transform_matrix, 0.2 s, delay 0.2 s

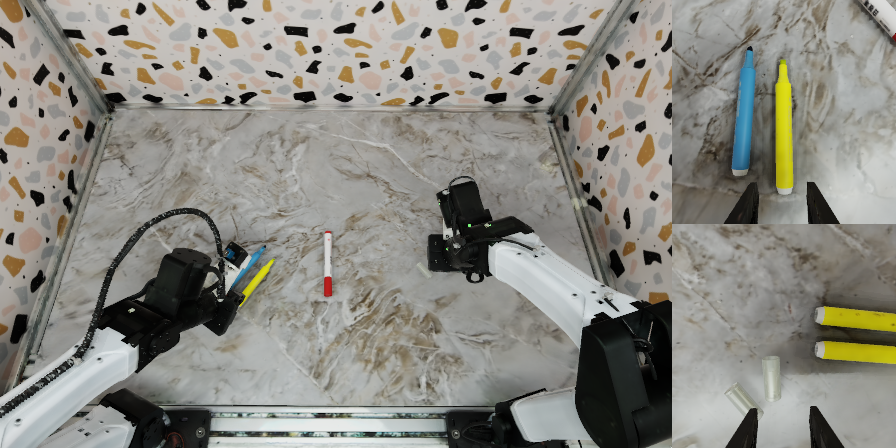R 312 -228 57, 33 -1 -94, -2 -100 1, 34. L 233 180 58, 48 -31 -82, -55 -83 0, 30. Camera -27 -9 819, 47 0 -88, 0 -100 0
right matrix: 0.944 -0.019 0.330 0.312 -0.016 -1.000 -0.012 -0.228 0.330 0.006 -0.944 0.057; gripper: 0.034
left matrix: 0.683 -0.555 0.475 0.233 -0.457 -0.832 -0.314 0.180 0.570 -0.003 -0.822 0.058; gripper: 0.030

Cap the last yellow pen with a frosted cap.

right matrix: 0.938 0.015 0.347 0.316 0.008 -1.000 0.019 -0.221 0.347 -0.015 -0.938 0.060; gripper: 0.035
left gripper: 0.032
